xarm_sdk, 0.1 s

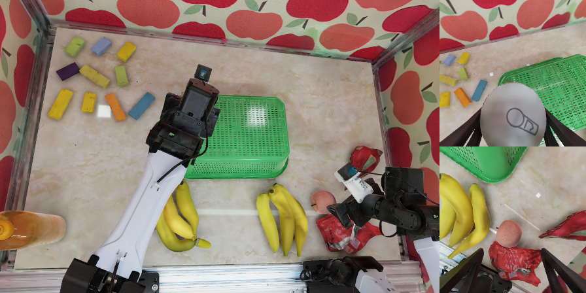R 199 -286 125, 26 13 -96, 55 -84 3, 88. L 426 124 190, 63 -18 -76, -30 -95 -2, 75. Camera 149 194 849, 26 -19 -95, -5 -98 19
right.set_servo_cartesian([198.7, -285.9, 125.4, 178.1, -16.6, 33.7])
right.set_gripper_position(840)
left.set_servo_cartesian([426.5, 123.9, 190.3, -178.6, -40.8, -18.3])
left.set_gripper_position(713)

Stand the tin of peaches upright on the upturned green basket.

right.set_servo_cartesian([193.7, -280.7, 115.9, 180.5, -15.8, 35.4])
right.set_gripper_position(850)
left.set_servo_cartesian([448.8, 38.7, 184.6, -179.2, -41.0, -29.4])
left.set_gripper_position(318)
